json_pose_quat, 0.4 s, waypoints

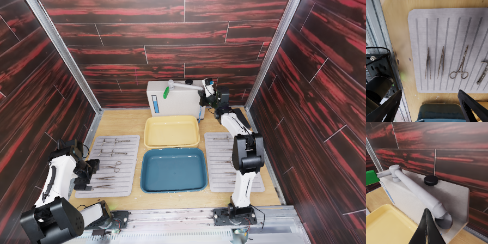R 583 -168 298, 83 55 -14, 55 -84 -4, 0. L 159 371 127, -1 0 -100, 100 0 -1, 94. Camera -125 -57 894, 63 -1 -77, -3 -100 0
{"right": {"position": [0.583, -0.168, 0.298], "rotation": [0.203, -0.727, -0.201, -0.625], "gripper": 0.000}, "left": {"position": [0.159, 0.371, 0.127], "rotation": [0.004, -0.706, -0.708, 0.003], "gripper": 0.094}}

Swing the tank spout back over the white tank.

{"right": {"position": [0.610, -0.178, 0.306], "rotation": [0.231, -0.708, -0.251, -0.618]}}
